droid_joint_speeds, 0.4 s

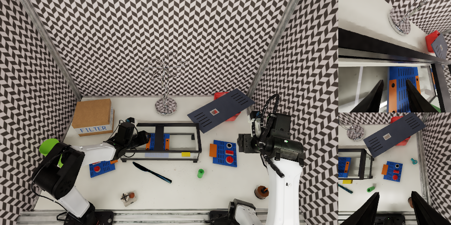R joints -17 57 71 -69 -10 -14, 235 -345 269, 58 0 -82, 0 -100 0, 65. L joints -27 97 44 14 7 -40, 377 90 79, 63 -46 -62, -4 -82 57, 43. Camera -119 -37 889, 63 0 -78, 0 -100 -1

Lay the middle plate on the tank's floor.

[0.00, 0.00, 0.00, 0.00, 0.00, 0.00, 0.31, -0.01, -0.21, 0.09, -0.38, 0.00, 0.11, 0.60]
